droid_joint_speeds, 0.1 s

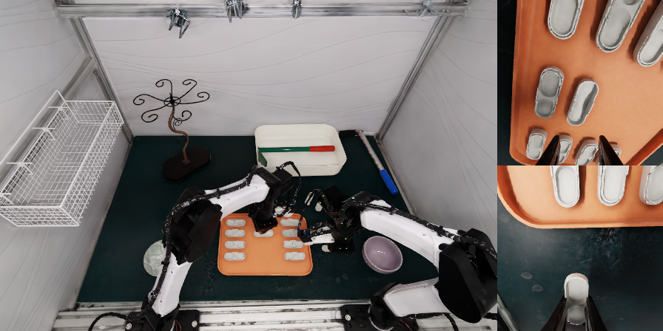R joints 28 79 49 -59 0 -58, 189 -206 68, 0 0 -100, 100 -7 0, 18. L joints -47 120 95 -66 0 27, 270 17 63, -2 1 -100, -96 -28 1, 37. Camera -142 77 865, 65 -3 -76, -3 -100 1

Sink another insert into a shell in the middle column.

[0.23, 0.27, 0.23, 0.05, 0.00, 0.19, 0.87, 0.20, -0.19, -0.30, 0.12, 0.00, -0.55, 0.59]
